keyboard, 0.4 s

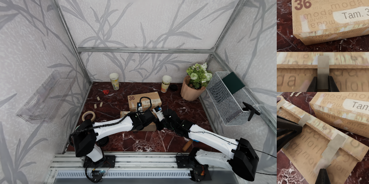R 119 739 369, -57 66 49, 76 19 63, 0. L 12 739 397, -1 74 67, 100 1 0, 16. Camera 879, 1 76 65, 100 -1 0

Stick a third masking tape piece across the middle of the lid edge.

L> z13
